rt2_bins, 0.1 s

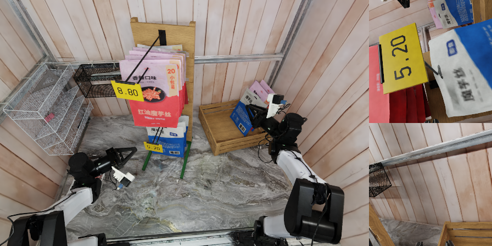R 429 -321 333, 89 46 6, 45 -84 -31, 19. L 311 170 252, 45 -89 3, 31 13 -94, 2. Camera -94 -9 858, 66 -4 -75, -8 -100 -1

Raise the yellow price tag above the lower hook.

0 129 124 123 129 130 124 202 128 129 128 128 128 128 250
